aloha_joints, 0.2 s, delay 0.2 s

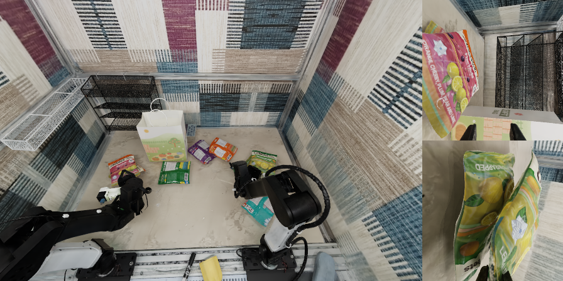R joints 18 96 31 22 52 -58, 359 -334 63, 65 -62 -43, 38 -23 90, 10. L joints -32 75 16 39 -63 -102, 309 285 142, 84 52 -18, 21 0 98, 29. Camera -109 -69 807, 68 -3 -73, -4 -100 1
[-0.565, 1.304, 0.272, 0.677, -1.092, -1.789, 0.32, 0.306, 1.668, 0.542, 0.376, 0.905, -1.017, 0.11]

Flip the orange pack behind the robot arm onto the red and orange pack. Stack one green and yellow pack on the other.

[-0.568, 1.302, 0.277, 0.670, -1.103, -1.794, 0.33, 0.306, 1.635, 0.552, 0.338, 0.907, -1.019, 0.09]
